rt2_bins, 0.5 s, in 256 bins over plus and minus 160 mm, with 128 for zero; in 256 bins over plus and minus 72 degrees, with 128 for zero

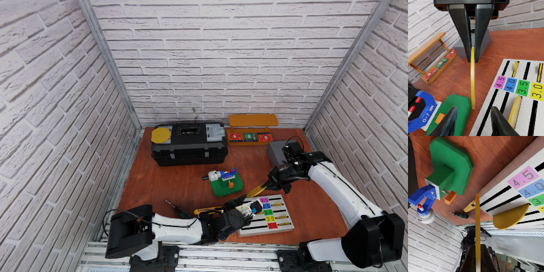R 238 -156 185, -4 59 -81, -72 -58 -39, 4. L 179 -78 172, 70 -64 -32, -71 -57 -41, 39. Camera -91 82 894, 65 3 -76, 3 -100 -2

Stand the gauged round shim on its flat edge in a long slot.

0 128 128 128 128 128 128 255 140 115 122 128 128 128 141
